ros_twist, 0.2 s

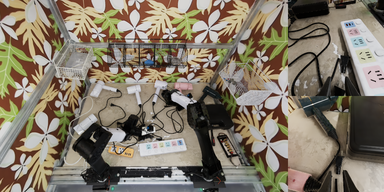R 461 -268 52, 21 -81 -55, -97 -22 -5, 20. L 222 8 54, 2 -87 -49, -100 3 -9, 25. Camera -108 68 887, 62 -1 -78, -1 -100 0

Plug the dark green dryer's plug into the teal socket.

right_twist: {linear: {x: 0.000, y: 0.001, z: 0.000}, angular: {x: 0.00, y: 0.00, z: 0.00}}
right_gripper: {position: 0.020}
left_twist: {linear: {x: -0.012, y: -0.033, z: -0.012}, angular: {x: 0.02, y: 0.00, z: -0.12}}
left_gripper: {position: 0.023}
